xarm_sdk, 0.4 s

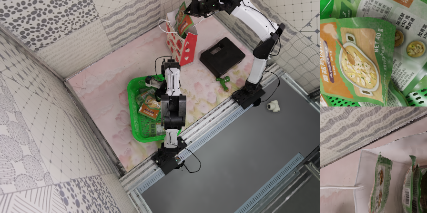R 488 -157 328, 69 27 -67, -21 -81 -54, 4. L 271 174 91, 2 39 -92, 42 -84 -35, 43. Camera -15 389 1033, 24 -19 -95, -59 -81 1
right.set_servo_cartesian([488.0, -156.6, 328.3, -141.0, -30.4, -36.8])
right.set_gripper_position(34)
left.set_servo_cartesian([270.7, 174.4, 90.9, -159.3, -10.4, 22.4])
left.set_gripper_position(414)

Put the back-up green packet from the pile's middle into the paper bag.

right.set_servo_cartesian([503.0, -155.1, 270.0, -143.9, -22.4, -34.7])
right.set_gripper_position(0)
left.set_servo_cartesian([273.0, 184.4, 59.5, -161.2, -9.6, 22.6])
left.set_gripper_position(418)
